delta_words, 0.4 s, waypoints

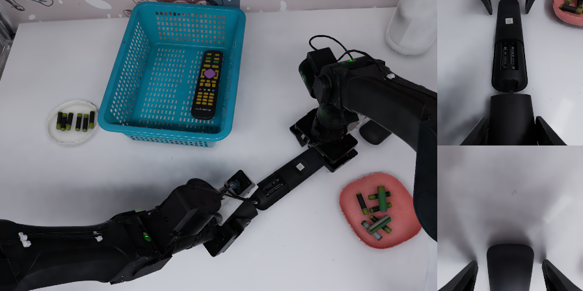R 179 707 355, 0 100 -2, 60 -1 -80, 70. L 8 691 228, 59 68 43, 59 0 -81, 49. Camera 724, -3 88 47, 100 3 0

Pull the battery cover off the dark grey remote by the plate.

R right 22 up 53 near 30 tipaway 1 ccw 20 open 1 L left 1 up 8 near 1 tipaway 0 close 43
